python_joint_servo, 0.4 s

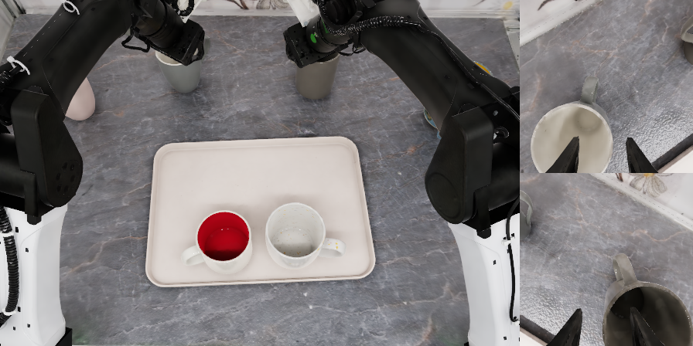R joints 23 137 128 -49 -5 -8, 541 -54 125, 46 29 -84, 54 -84 0, 44. L joints -13 134 125 -56 9 15, 540 151 122, 38 -23 -89, -52 -85 0, 43. Camera 0 2 714, 44 2 -90, 2 -100 -1
right.servo_j([0.397, 2.383, 2.237, -0.849, -0.088, -0.145])
right.gripper.move(0.044)
left.servo_j([-0.231, 2.334, 2.190, -0.972, 0.157, 0.257])
left.gripper.move(0.043)

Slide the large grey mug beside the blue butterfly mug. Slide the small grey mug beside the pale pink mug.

right.servo_j([0.398, 2.409, 2.221, -0.813, -0.087, -0.144])
right.gripper.move(0.043)
left.servo_j([-0.240, 2.380, 2.173, -0.927, 0.164, 0.256])
left.gripper.move(0.042)
